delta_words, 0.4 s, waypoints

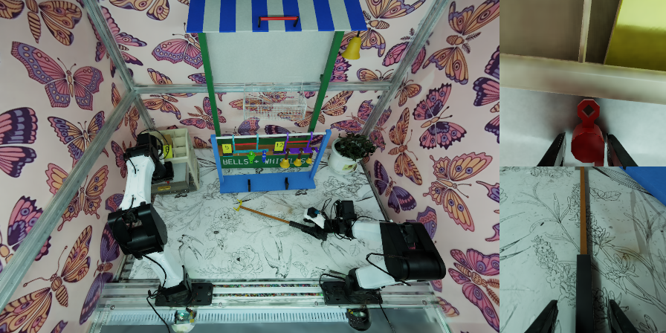R 237 863 368, -76 59 28, 35 0 94, 42. L -356 698 502, -9 95 30, 96 0 27, 34. Camera 903, -1 78 63, 100 1 0

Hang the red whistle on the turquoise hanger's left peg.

R right 0 tipaway 0 open 1 L right 1 up 2 away 4 tipaway 2 close 18
